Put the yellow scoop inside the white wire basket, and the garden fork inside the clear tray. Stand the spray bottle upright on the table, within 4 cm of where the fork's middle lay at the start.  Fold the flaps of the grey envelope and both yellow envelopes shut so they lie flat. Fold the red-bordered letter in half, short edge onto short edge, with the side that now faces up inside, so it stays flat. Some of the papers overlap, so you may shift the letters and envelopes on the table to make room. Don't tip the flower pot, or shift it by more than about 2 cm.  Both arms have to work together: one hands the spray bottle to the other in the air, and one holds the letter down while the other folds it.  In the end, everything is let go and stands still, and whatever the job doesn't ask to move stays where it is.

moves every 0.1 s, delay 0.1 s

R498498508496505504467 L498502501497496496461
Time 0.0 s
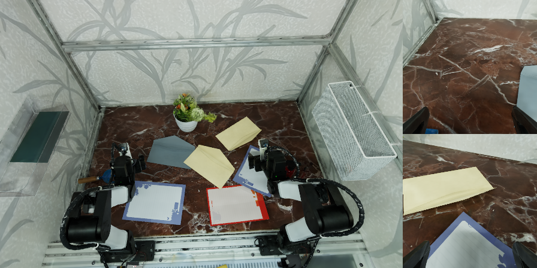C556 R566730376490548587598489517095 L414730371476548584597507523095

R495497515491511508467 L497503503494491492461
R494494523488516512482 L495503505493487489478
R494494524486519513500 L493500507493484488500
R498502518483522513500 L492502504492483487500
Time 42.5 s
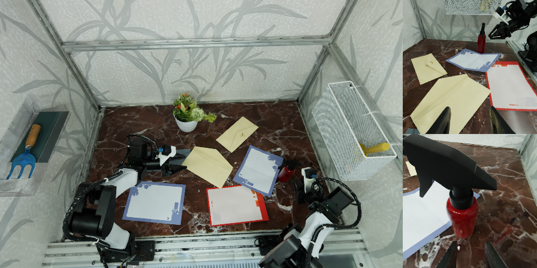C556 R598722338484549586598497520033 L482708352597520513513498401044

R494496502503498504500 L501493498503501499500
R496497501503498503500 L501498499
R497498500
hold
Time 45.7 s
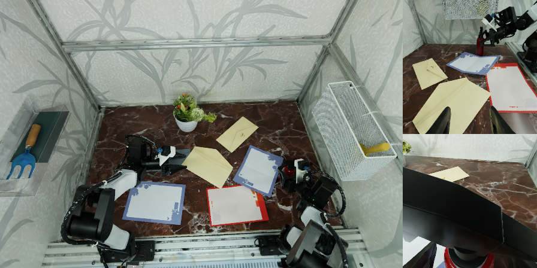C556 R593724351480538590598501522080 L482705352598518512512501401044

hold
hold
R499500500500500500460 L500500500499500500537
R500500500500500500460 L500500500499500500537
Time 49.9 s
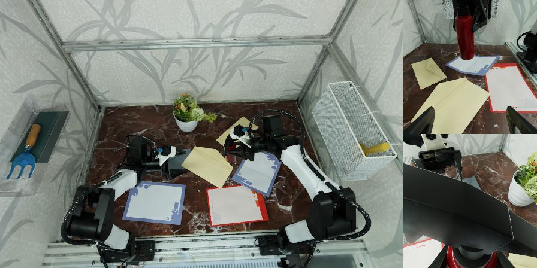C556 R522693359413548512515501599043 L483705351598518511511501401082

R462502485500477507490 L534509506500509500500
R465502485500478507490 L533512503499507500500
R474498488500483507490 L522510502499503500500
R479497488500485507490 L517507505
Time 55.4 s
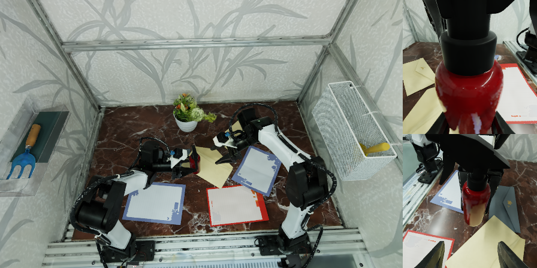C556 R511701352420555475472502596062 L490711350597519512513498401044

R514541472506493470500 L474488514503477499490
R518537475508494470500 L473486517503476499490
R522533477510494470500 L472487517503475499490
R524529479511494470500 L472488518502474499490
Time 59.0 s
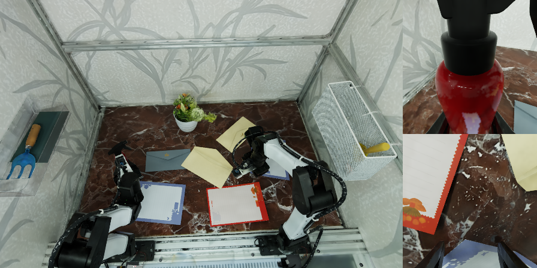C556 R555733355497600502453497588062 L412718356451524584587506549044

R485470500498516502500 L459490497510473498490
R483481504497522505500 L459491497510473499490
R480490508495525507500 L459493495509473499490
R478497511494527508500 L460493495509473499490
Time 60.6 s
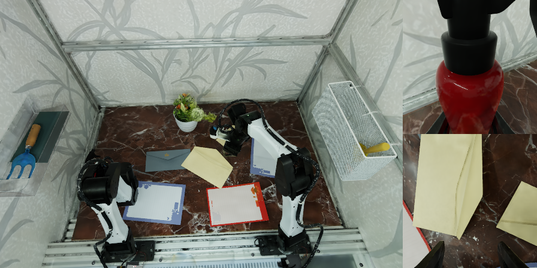C556 R527721374469595503539509592062 L382734351410521537539505592044

R486498506496511505500 L494499497505494501490
R488499505497509504500 L494499497505494501490
R490499505497508504500 L494498497505494501490
R490499505498508504500 L494499497504494501490
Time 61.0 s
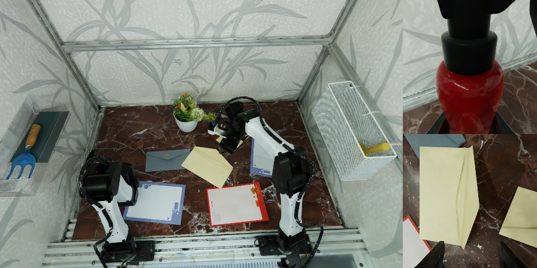C556 R523720376466594503547514587062 L382735351409520537538503592044

R490499506498507504500 L495500496503495501490
R490499505498506504500 L495500496503495501490
R492499505499504503500 L495500496502495501490
R495500502500502502500 L495500496502495501490
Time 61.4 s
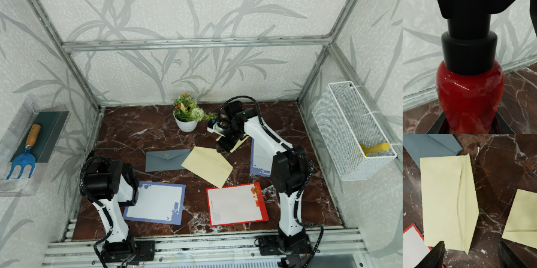C556 R521720377464593503553518583062 L382735352409519537538501593044

R496500501 L495500495501495501490
R497500501 L495500496501495501490
R497500501 L495500496501495501490
L496500496500496501490
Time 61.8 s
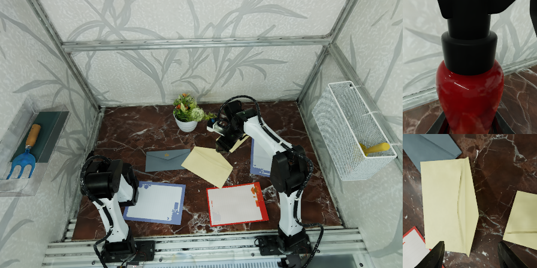C556 R521720377463593504553518583062 L381735351408518535536501593044

L498500497
L499500498
hold
hold
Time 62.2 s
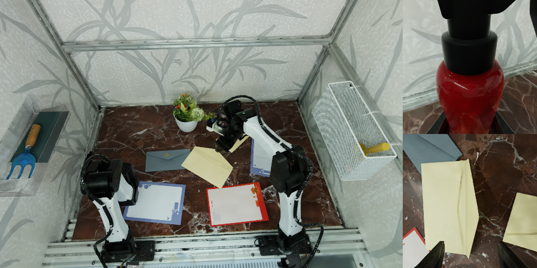C556 R520720378462593504553518583062 L380735350407517533533501594044

hold
L500500500500501499527
L500500500500501499527
L500500500500501500520
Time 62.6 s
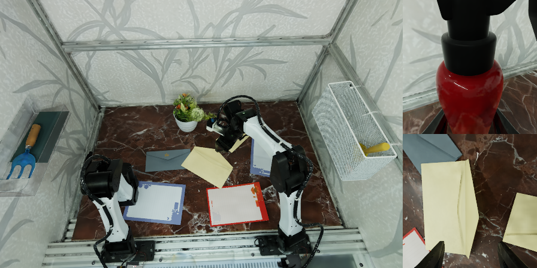C556 R520720378462593504553518583062 L380735350407518532533501594059

L501500501
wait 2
R500504499 L507498499
R499507499 L513496496
R496517500 L525492491
R493525502 L535486487500500499500
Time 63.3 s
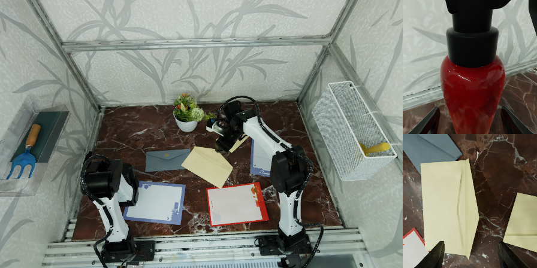C556 R520721377462593504553518583062 L383735349408518534535501594070

R492528503 L535485485
R492529504 L533487481497500497500
R492527505 L531493477492502496500
R492526507 L532495476488507494500
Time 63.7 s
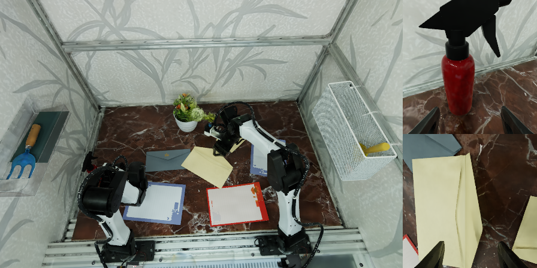C556 R517730377463593502552519583062 L396728349411520540540496592070

R491527507 L534495477486511492500
R493524506 L534496479484514490500
R495519505 L535497480483516489500
R497511505 L536499481482517488500
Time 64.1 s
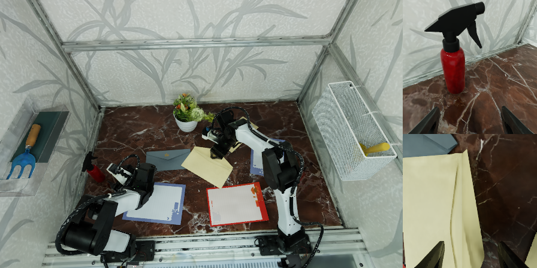C556 R515737378463593502552519583062 L406724346419530550551496586070

R499505504 L536500482482518488500
R500503503 L538502484482518488500
R501503501 L539503486483518487500
R501503500 L541506490484518487500
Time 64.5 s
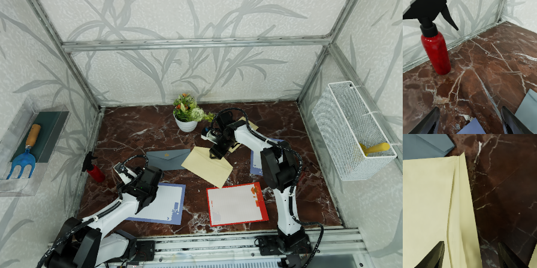C556 R514738379462592504552518583062 L419722343436547560567496574070

R502503500 L541508492485518486500
R502503500 L542509496486517486500
R502503500 L543510498487517486500
R502502500 L545509500489517485500
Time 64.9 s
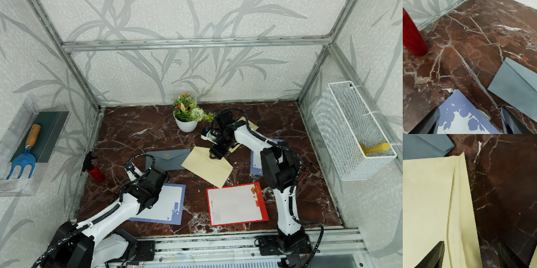C556 R514739379462592504552518583062 L433725343458565563580493560070

R502502500 L545510500489518486500
R502501501 L546510498489518486500
L548507499490519486500
L551505498491519486500
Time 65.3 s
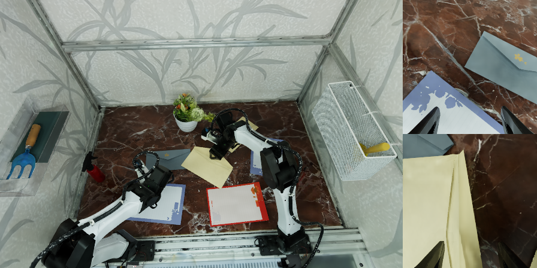C556 R514739378462592504553518583062 L444728342476575561586487550070

L551504498492520485500
L551503496492520485500
L551502495492520485500
L553500493493520485500
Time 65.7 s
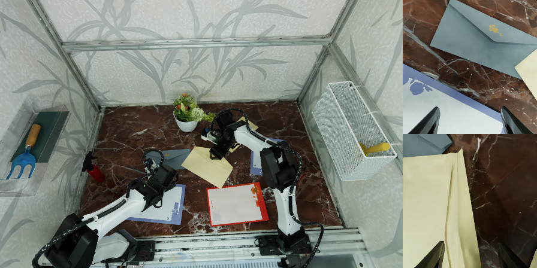C556 R515739378463593504553518583062 L458732341500583555591478534070

L553499492494520485500
L552499490494521485500
L551498489494521485500
L552496487494521484500
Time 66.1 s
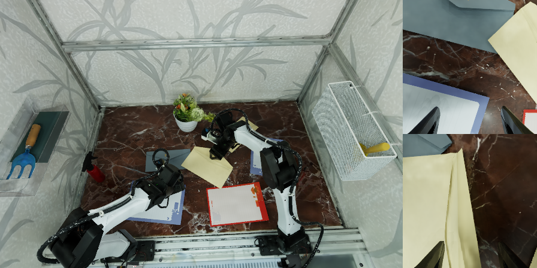C556 R515739378463593504553518583062 L470734338518586547592468522070

L552495485494521484500
L552494483494522484500
L551494482495522483500
L550493480495522483500
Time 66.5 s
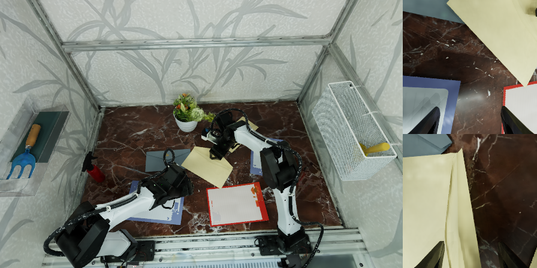C556 R515739378463593504553518583062 L484736333540585533589455507070

L549492479495523483500
L547493476495523483500
L544492476495522483500
L536490481497518486500
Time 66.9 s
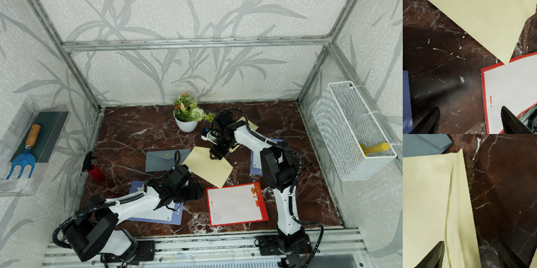C556 R515739378463593504553518583062 L496738326557580518582443494070

L531490483498516487500
L528491485498514488500
L526492486498513489500
L523493487499512491500
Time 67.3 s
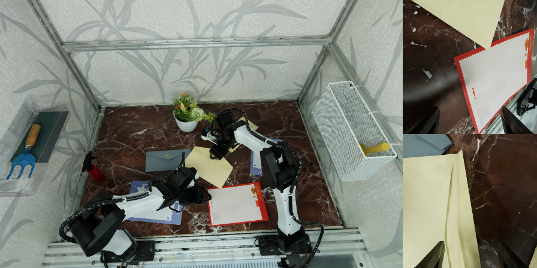C556 R515739379463593504553518583062 L502737322566575507575435487070

L520492489499511492500
L518491491500509492500
L517491492500509493500
L517491492500508493500
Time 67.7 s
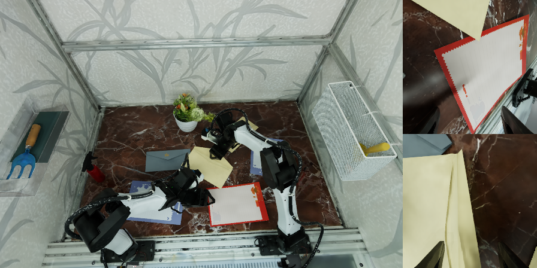C556 R515739379463593504553518583062 L505737319570572501571431484070

L517492492500508493500
L516492493501507494500
L513492496501506494500
L511492498502505495500
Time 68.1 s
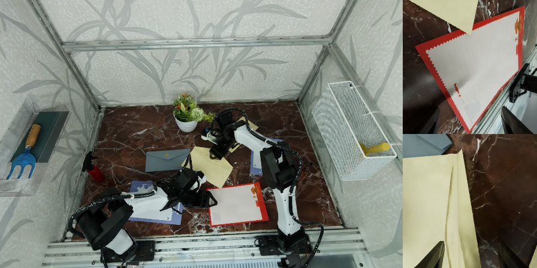C556 R515739379463593504553518583062 L508737317572569497568429482070

L509492499502504496500
L508493499502504497500
L507493499501503497500
L507494500501503498500
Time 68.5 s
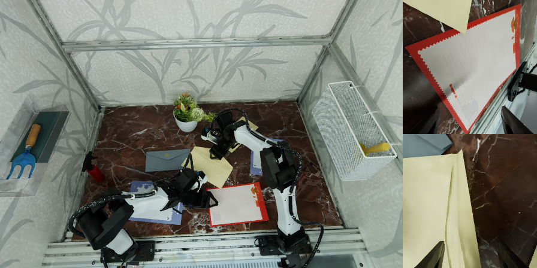C556 R515739379463593504553518583062 L508737317573568497567428481070

L505496499
L503498499
hold
hold
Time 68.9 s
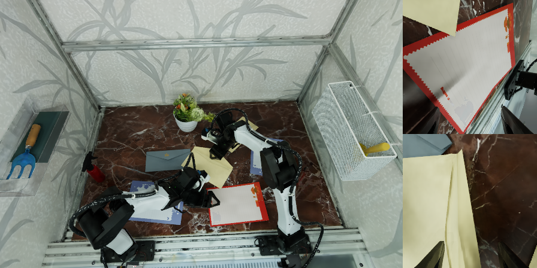C556 R515739379463593504553518583062 L510735317574567496565427478070

hold
hold
R497500497500499500460 L499501500500499500460
R495500493500499500460 L499501500500499500460
R494498490500500500460 L499501500500499500460
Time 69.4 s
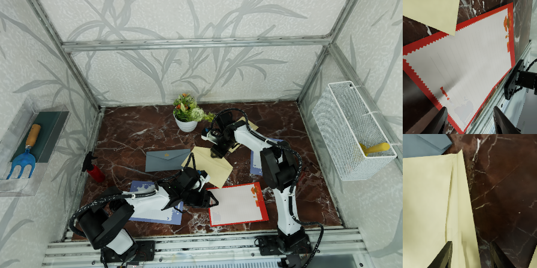C556 R514739379463593504553518583023 L510735317574567495565427478031

R492497488501500499478 L499501500500499500469
R496497492508500495489 L499501500500499500478
R502502496514501490500
R506501500518501486500
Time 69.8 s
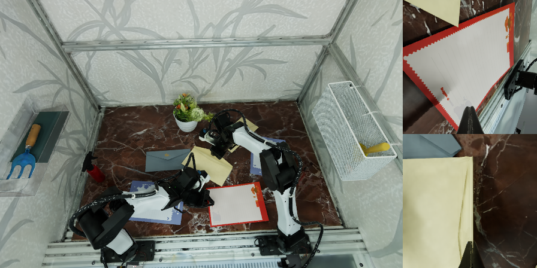C556 R512738377465593509552512585001 L510735317574567496564427478000

R508501505521502485500
R511501509522503484500 L498502500
R513501512524504484500 L498502500
R515501515525504483500
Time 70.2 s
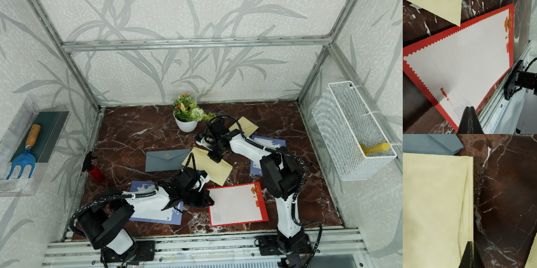C556 R511738376473594523551494586001 L510735317574567496564427478000

R517501517526504482500
R516501516521504486500
R515501514515504490500
R515501512509504493500
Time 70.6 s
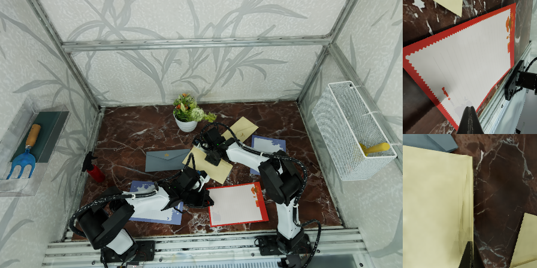C556 R511738378484589542548470582001 L510736317574567496565427479000

R513501508506503495500
R510501505504502497500
R508501504503501498500
R507501503
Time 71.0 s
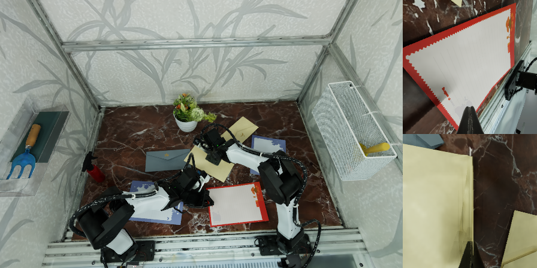C556 R513739379487588546549465580001 L510736317574567496565427479000

R506501501
R506500500
R505500500
R504500499
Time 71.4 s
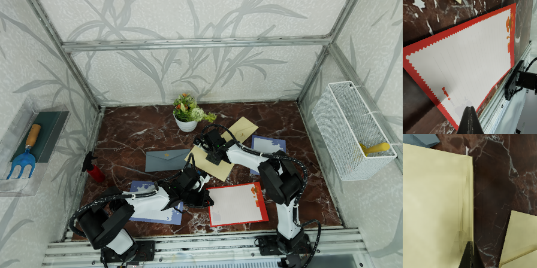C556 R514739380488587548549463579001 L510736317574567496565427479000

R503500499
R502501497
R501500497
R501500497
R500500497
R500500497
R500500497
R500500497
R500500498
hold
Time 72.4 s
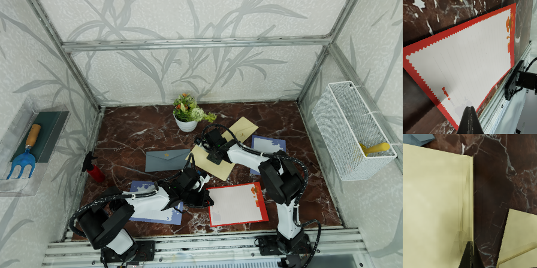C556 R515739381488587548549463579001 L510736317574567496565427479000

hold
hold
R494493491498500501540
R488487483497500502540
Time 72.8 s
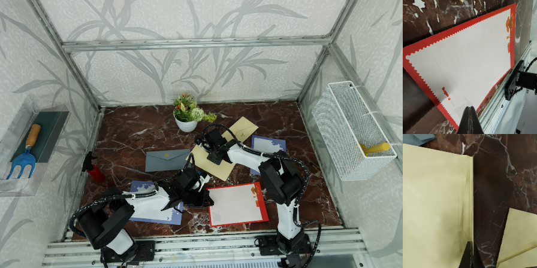C556 R516739379490588546548464580014 L510736317574567496565427479000

R485483484498500503531
R482479491502501506506
R478485492497501511500
R476492491491501515500
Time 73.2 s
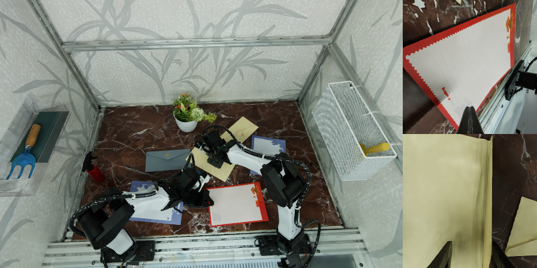C556 R516737373492591541548468581045 L510736317574567496565427479000

R475501490485501518500
R471504491482500521500
R475513496485500519500
R480524499487500516500
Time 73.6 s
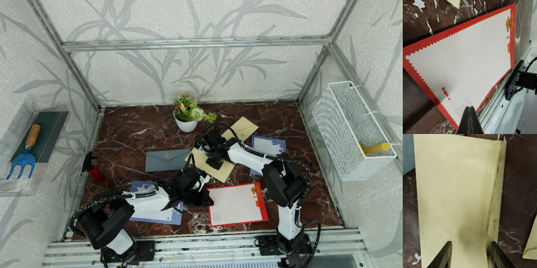C556 R513738369481595526552487584045 L510736317574567496565427479000

R482525500491500512500
R483521503494500510500
R483512505498500509500
R483512505499499507500
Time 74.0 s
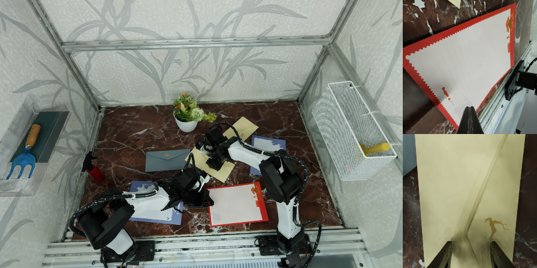C556 R512742368477595519553497585045 L510736317574567496565427479000

R483512505499499507500
R483512505499499506500
R483512505499499506500
R483512505499499506500
R485497504499499506500
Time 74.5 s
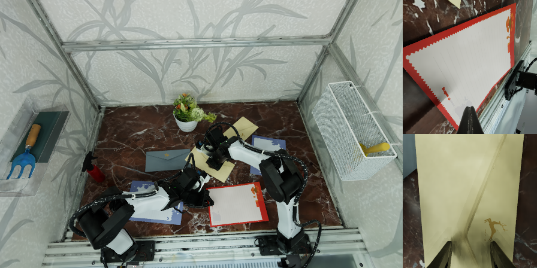C556 R512742368476595518554497584045 L510736317574567496565427479000

R486482503499498506500
R487478503500498505500
R491466502501499504500
R494456503502500502500
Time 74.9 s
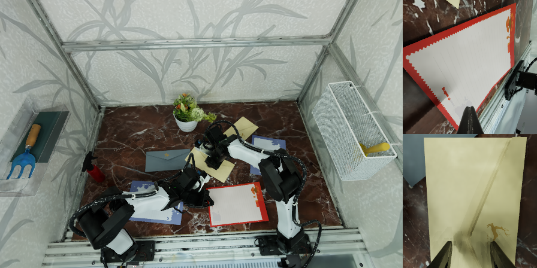C556 R510740368473595515553501585045 L510736317574567496565427479000

R504450501501502502500
R512446499501504503500
R525452493499507504500
R536457492499510505500
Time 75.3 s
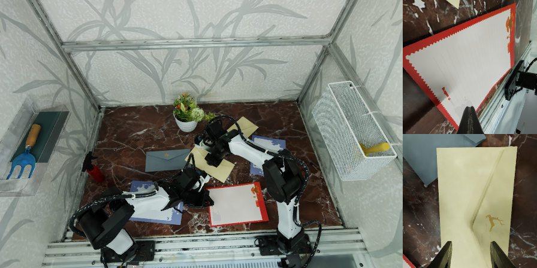C556 R512732367473596512555505583045 L510736317574567496565427479000

R537466491498510504500
R539475485496511504500
R538479483495510504500
R536481483496510504500
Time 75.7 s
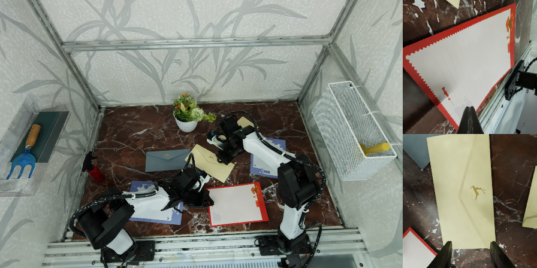C556 R525726364472595510564511576045 L510736317574567496565427479000

R536479482497511505500
R535479480497511505500
R532481479497511505500
R532482477496512506500
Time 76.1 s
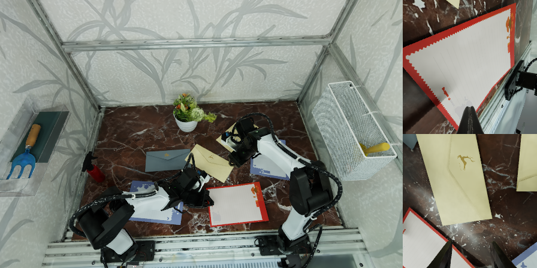C556 R538724359470595507573518566045 L510736317574567496565427479000

R531485473496512506500
R529486473496512506500
R527487472496512506500
R525489472496512506500
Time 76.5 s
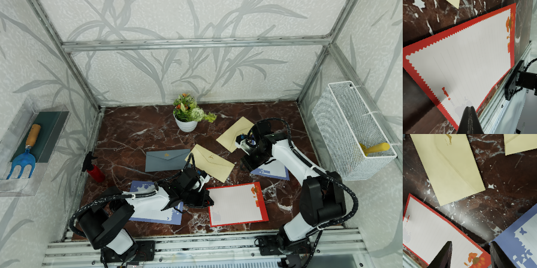C556 R547723353467594505579525556045 L510736317574567496565427479000

R525492468496513507500 L500513500500502500500
R524493464495514508500 L500526500
R520494465496514508500 L500535500500503500500
R516495466496514508500 L500535499499503501500
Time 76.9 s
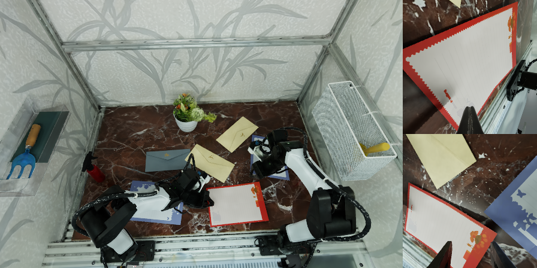C556 R558723342462592504586534539045 L510741317573568495565427478000

R514497465496514508500 L502525501
R512500463496515508500 L504511503501502497500
R510503462496516509500 L501512502
R506508464496515509500 L498512501
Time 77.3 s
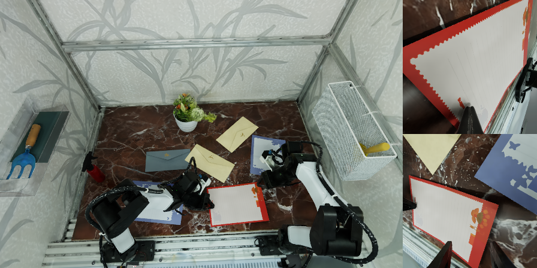C556 R563725332457590505588541524045 L511744317575566494563426476000

R504512468496514509500 L497512501
R501519477498510507500 L496511500
R499522486500506505500 L496512500499499503500
R498515496503503502500 L495511500499499503500
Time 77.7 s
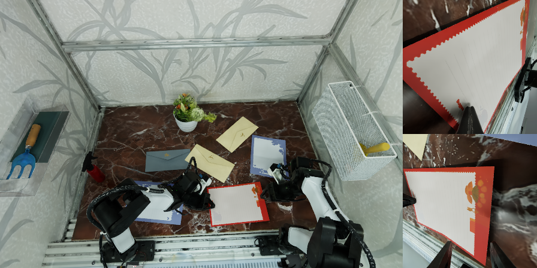C556 R565733320450586504586550506045 L512744317576564493561425475000

R499513504505501501500 L495511499499499504500
R500512508506501500500 L494511499499499504500
R499514507505501500500 L494510499499499505500
R499512506505501499500 L494510499499499505500
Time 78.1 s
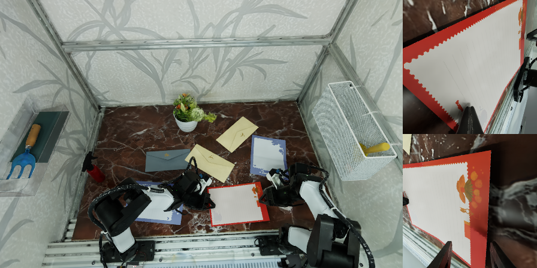C556 R564737320449586505586551505045 L512744317577563493560424475000

R500506507505500499500 L494510499499498505500
R497502507505500499500 L494510499499498505500
R494499506504500500500 L494510499498498505500
R491499504503500500500 L494510499498498505500
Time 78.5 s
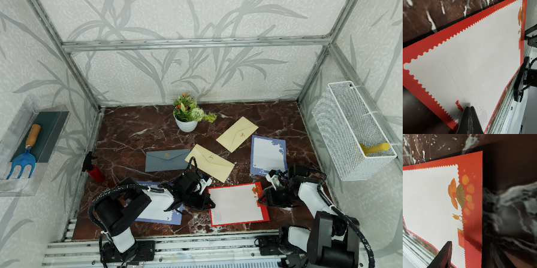C556 R564741320449586506586550505045 L512744317577563493560424475000

R491498503 L494510499498498505500
R490497503503500500500 L494510499499498505500
R493496504504500500500 L494510499498498505500
R496495504504500500500 L494510499498498505500
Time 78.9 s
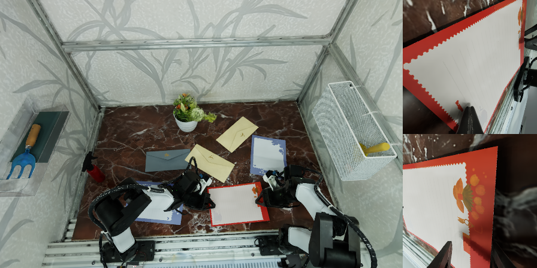C556 R561741320449586505586551505045 L512744317577563493560424474000

R498496504504501500500 L494510499499498505500
R498496503504500500500 L494510499499498505500
R498496503504500500500 L494510499498498505500
R499495503504499499500 L494510499498498505500
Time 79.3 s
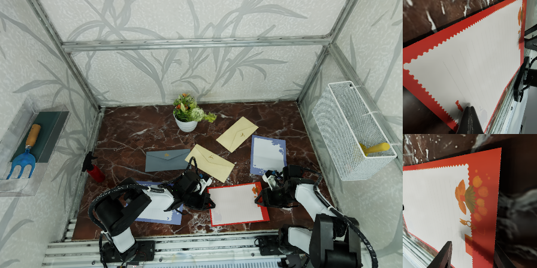C556 R561741320449586507586551505045 L512744317577563493560424474000

R499496503503499500500 L494510499498498505500
R499498502 L494510499498498505500
L494510499499498505500
L494510499498498505500
